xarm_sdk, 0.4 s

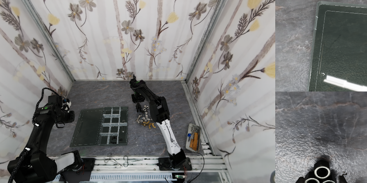R 456 -78 39, 11 1 -99, 16 -99 1, 36. L 238 365 162, 32 5 -95, 16 -99 0, 20. Camera -130 -74 887, 64 0 -77, -1 -100 0
right.set_servo_cartesian([455.9, -77.8, 38.5, 179.6, -6.2, 9.4])
right.set_gripper_position(332)
left.set_servo_cartesian([238.4, 365.1, 162.0, 180.0, -19.0, 9.2])
left.set_gripper_position(183)

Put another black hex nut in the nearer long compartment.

right.set_servo_cartesian([456.2, -78.3, 28.9, 179.3, -5.4, 9.5])
right.set_gripper_position(338)
left.set_servo_cartesian([238.4, 365.1, 161.8, 180.0, -19.0, 9.2])
left.set_gripper_position(181)
